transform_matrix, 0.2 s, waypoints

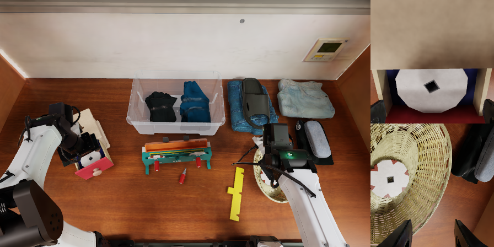R 265 -341 171, 24 -51 -82, 38 -73 57, 34. L 311 342 108, 4 2 -100, 51 -86 0, 81. Camera 60 -15 820, 47 -1 -88, 0 -100 1
right matrix: 0.894 0.377 0.242 0.265 0.448 -0.733 -0.512 -0.341 -0.016 0.566 -0.824 0.171; gripper: 0.034
left matrix: 0.857 0.515 0.035 0.311 0.514 -0.857 0.020 0.342 0.041 0.001 -0.999 0.108; gripper: 0.081

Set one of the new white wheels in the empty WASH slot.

right matrix: 0.894 0.377 0.243 0.265 0.448 -0.733 -0.511 -0.341 -0.015 0.566 -0.825 0.171; gripper: 0.035
left matrix: 0.857 0.514 0.027 0.307 0.514 -0.858 0.019 0.342 0.033 -0.003 -0.999 0.092; gripper: 0.082
